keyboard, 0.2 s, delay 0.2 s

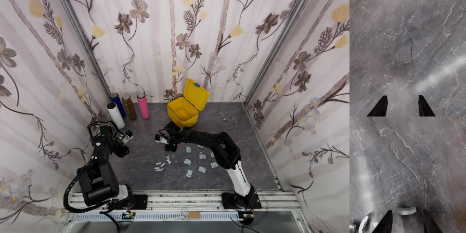R -44 867 445, -44 89 8, 16 -1 99, 40. L -301 819 395, 19 94 29, 83 0 -56, 41. Camera 897, 1 77 63, 100 -1 0

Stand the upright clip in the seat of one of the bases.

R> x1
